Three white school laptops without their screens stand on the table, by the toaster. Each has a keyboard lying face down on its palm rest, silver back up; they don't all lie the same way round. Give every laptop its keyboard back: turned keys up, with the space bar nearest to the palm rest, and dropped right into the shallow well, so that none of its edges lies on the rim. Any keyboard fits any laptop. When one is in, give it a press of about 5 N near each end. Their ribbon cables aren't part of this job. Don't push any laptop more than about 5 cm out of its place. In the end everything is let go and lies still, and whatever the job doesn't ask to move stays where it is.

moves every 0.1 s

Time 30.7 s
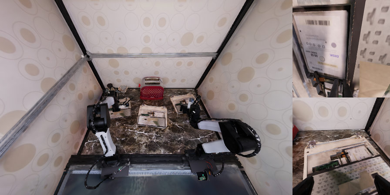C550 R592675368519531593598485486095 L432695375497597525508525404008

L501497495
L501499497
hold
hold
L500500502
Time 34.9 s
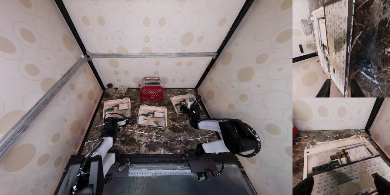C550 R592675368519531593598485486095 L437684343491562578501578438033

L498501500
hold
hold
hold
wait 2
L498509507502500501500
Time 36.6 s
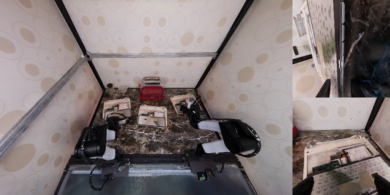C550 R592675368519531593598485486095 L435695351489560579499580439033

L500497514503501499500
L500496512503501499500
L501495509503501499500
L501494507503501499500
L501495506
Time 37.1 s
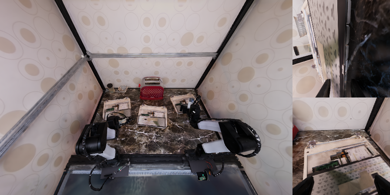C550 R592675368519531593598485486095 L435695353489559580499580440033

L501496506
L501496505
L501497505
L501498504
L500499502
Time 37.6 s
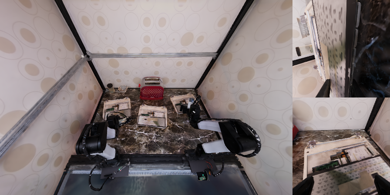C550 R592675368519531593598485486095 L435694354490558581499581442033

hold
hold
hold
hold
L500499499500500500480
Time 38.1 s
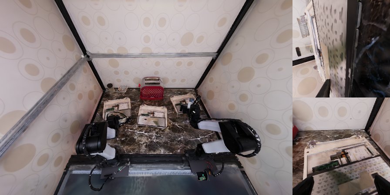C550 R592675368519531593598485486095 L435694354490558581499581442029

L500498497500500500480
L501492496500500500475
L501486494499500500485
L502488491496501500490
L504505482488501499500
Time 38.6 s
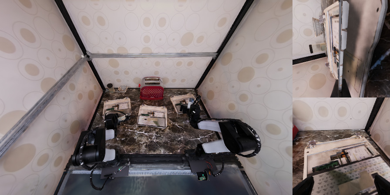C550 R592675368519531593598485486095 L434684356489551586499586449004

L503503488489501499500
L502499494491501500500
L502501496493501500497
L501503496495500500497
L501503496496501500497
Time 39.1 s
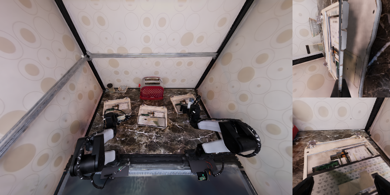C550 R592675368519531593598485486095 L435682355490556582500583444004

L501504496497501501497
L502504496497501501497
L502504496497500501497
L501504496
L501504496
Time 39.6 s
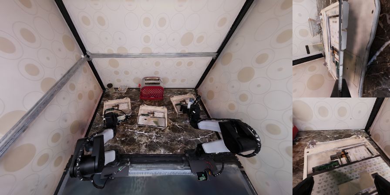C550 R592675368519531593598485486095 L435682355490556582499582443004

L500504497
L500504498
L500503498
L500503498
L499503498
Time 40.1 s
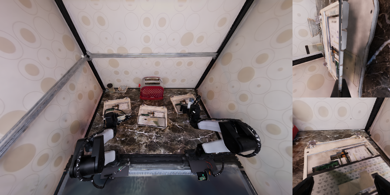C550 R592675368519531593598485486095 L435682355490557582499582443004

L500503498
L500503498
L500503498
L500503498
L500503498
L500503498
L500503498
L500503498
L500503498
L500503498
L500503498
L500503498
L500495499491499499497
L499487500483499498497
L498481504476498498497
L498480505474498498497
L497479509474498498497
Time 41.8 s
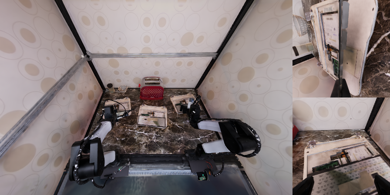C550 R592675368519531593598485486095 L433678356489576564503565424004

L497480513475498498497
L497482516475498498497
L496482518476498498497
L496484520477498499497
L496485521477499499497
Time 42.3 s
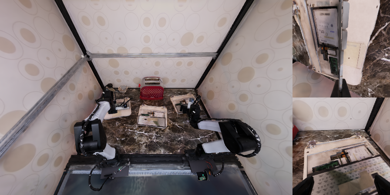C550 R592675368519531593598485486095 L431674363491594532508533406004

L497488520478499499497
L498491517481499499497
L499493513484500499497
L500495507490500499497
L500496508493501499497
